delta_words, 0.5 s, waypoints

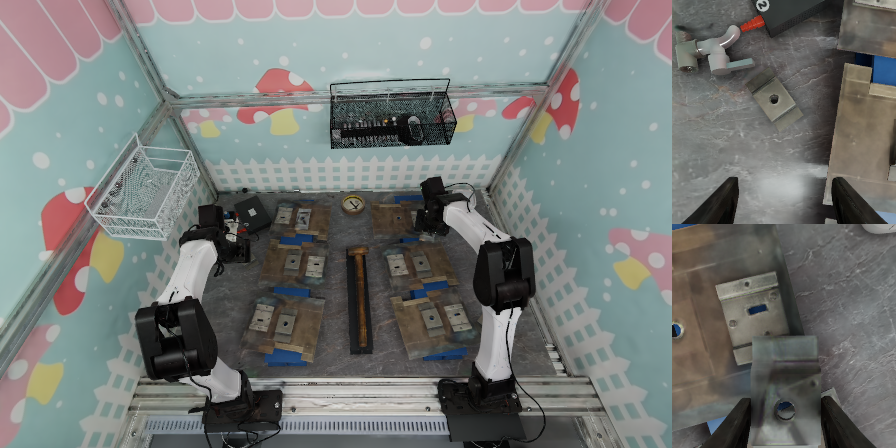R 293 810 595, 11 92 38, 97 -2 -25, 48. L -320 766 471, -1 91 41, 100 0 4, 67. Camera 906, -2 80 61, 100 2 0

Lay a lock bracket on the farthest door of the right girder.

R left 26 up 2 away 41 ccw 11 tipleft 1 close 5 L right 0 tipaway 0 open 1
